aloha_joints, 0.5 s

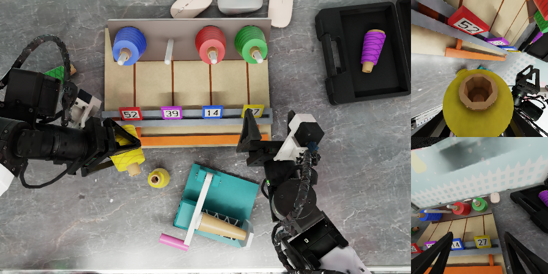R joints 34 84 30 37 28 24, 372 -148 154, 96 8 -25, 2 -97 -26, 85. L joints -11 101 77 -62 43 -34, 307 133 134, -6 -67 -74, 42 -69 59, 63. Camera 278 -4 719, 10 -3 -99, 0 -100 3
[-0.191, 1.762, 1.340, -1.079, 0.748, -0.598, 0.68, 0.587, 1.461, 0.517, 0.645, 0.493, 0.427, 0.93]

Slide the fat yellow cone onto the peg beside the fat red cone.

[-0.155, 1.972, 1.661, -1.018, 1.033, -0.849, 0.24, 1.046, 1.549, 0.716, 0.592, 0.778, 0.727, 0.93]
